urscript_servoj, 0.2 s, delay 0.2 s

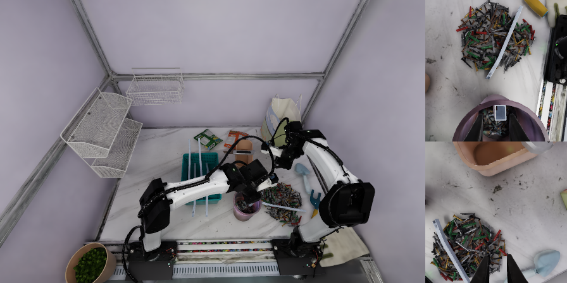R joints 2 91 83 -71 -9 -57, 317 -257 177, 16 19 -97, 86 -50 5, 19. L joints -66 107 95 -47 7 10, 172 -135 173, 8 -50 -86, -98 -20 3, 24. Camera -127 53 877, 65 -1 -76, -2 -100 0
servoj([0.0309, 1.5836, 1.4456, -1.2458, -0.1639, -0.9981]) # right
rq_move(203) # right
servoj([-1.1472, 1.8670, 1.6507, -0.8249, 0.1253, 0.1705]) # left
rq_move(189) # left

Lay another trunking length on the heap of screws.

servoj([0.0364, 1.5898, 1.5762, -1.3904, -0.1729, -0.9778]) # right
rq_move(199) # right
servoj([-1.1117, 1.5826, 1.4649, -0.6593, 0.0301, 0.1724]) # left
rq_move(186) # left
